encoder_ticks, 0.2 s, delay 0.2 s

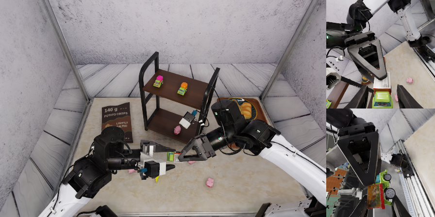R joints 45 77 83 -46 -61 23, 131 26 366, -33 89 -31, 58 -7 -81, 31. L joints -38 45 60 -30 45 52, 120 63 376, 11 -97 -20, -76 4 -65, 41. Camera -147 86 893, 67 0 -74, -1 -100 0
2555,2926,2998,1528,1356,2315,31,1613,2565,2726,1705,2555,2643,41

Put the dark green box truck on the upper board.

2555,2926,2998,1529,1356,2315,27,1610,2570,2726,1707,2548,2637,15
